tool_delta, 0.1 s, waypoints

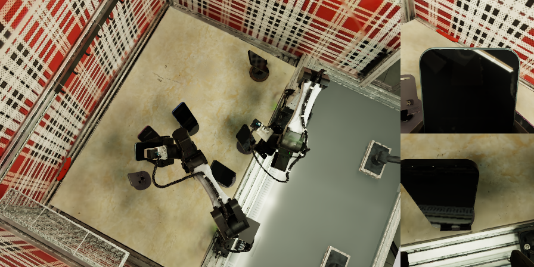R 246 1384 336, -41 85 32, 60 -1 80, 93. L -195 1350 279, -90 42 11, -1 -28 96, 71. Camera 1563, 0 97 25, 100 0 0

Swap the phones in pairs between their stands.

R496489496498507502501 L522502494499508493459
